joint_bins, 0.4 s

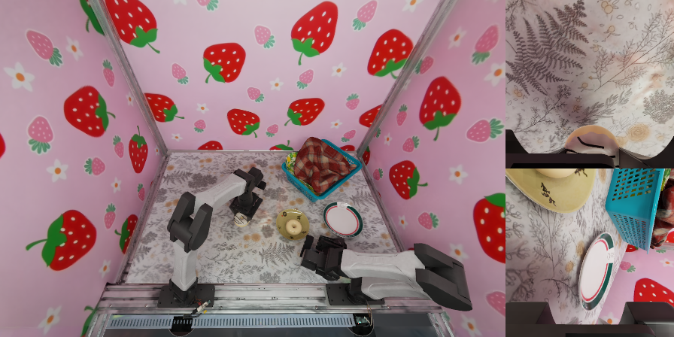R joints 65 69 20 -41 61 -1, 171 -292 64, 79 -36 -49, 45 -19 87, 25. L joints -35 112 88 -61 0 -4, 282 112 69, 7 -4 -100, -50 -86 0, 57. Camera -127 72 890, 64 -1 -77, -1 -100 0

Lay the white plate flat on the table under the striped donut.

128 128 128 128 128 128 88 129 129 129 127 128 128 176
